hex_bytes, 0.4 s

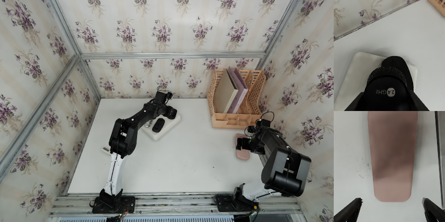R 461 825 396, 3 99 16, 97 1 -24, 89. L 7 784 663, 35 74 58, 86 -1 -51, 58. Camera 895, 0 77 64, 100 0 0

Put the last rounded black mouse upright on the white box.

80080080080080080001079C6AA9128CB81E73589F
